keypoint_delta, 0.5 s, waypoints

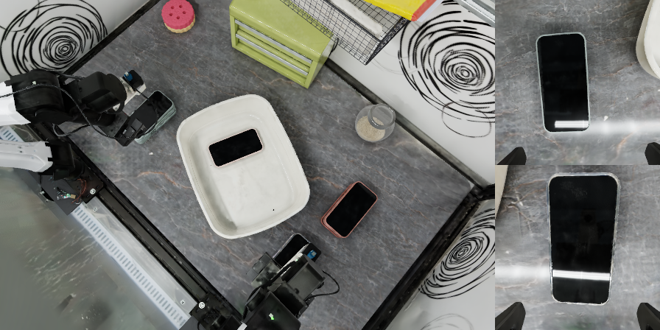R 78 790 -73, 15 97 17, 74 0 -67, 93. L -299 753 308, 23 94 26, 73 0 -68, 93. Camera 902, 0 97 24, 100 0 0

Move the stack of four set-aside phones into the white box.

R500500500497500503503500497 L495500499502502493495502500
